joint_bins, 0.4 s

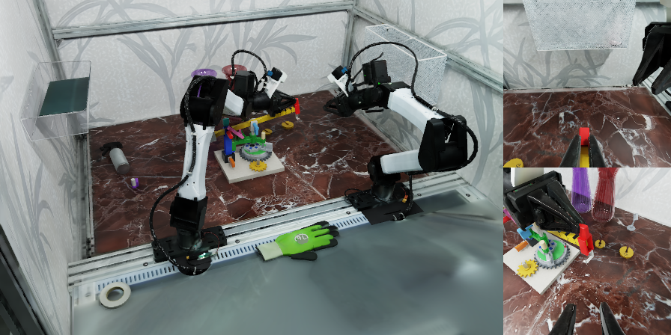R joints -2 39 38 -32 -33 -21, 246 -224 220, 72 52 -47, 59 -81 1, 23. L joints -38 116 76 30 52 10, 337 -135 211, -2 -99 -11, -100 2 -2, 8. Camera -805 397 861, 76 -26 -60, -32 -95 0

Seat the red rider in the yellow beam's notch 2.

128 128 128 128 128 128 61 129 129 129 128 129 128 0
